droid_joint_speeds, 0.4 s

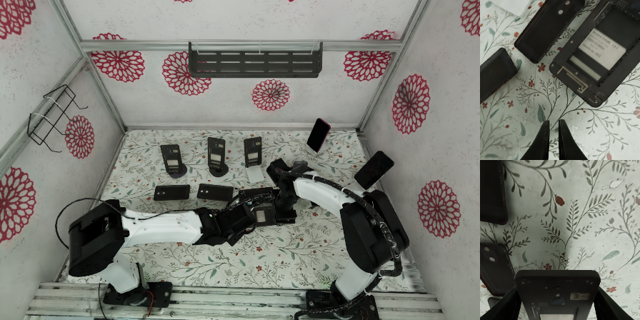R joints 31 98 64 -52 -6 111, 264 -123 65, 6 14 -99, -98 -18 -8, 70. L joints -63 92 51 -25 -25 -14, 219 25 73, 55 -15 -82, -61 -74 -28, 10. Camera -148 -35 867, 63 5 -78, 6 -100 -2

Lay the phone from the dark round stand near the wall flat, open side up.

[0.00, 0.08, -0.10, 0.22, 0.02, 0.00, 0.69, 0.01, -0.01, 0.00, 0.00, 0.01, 0.00, 0.91]
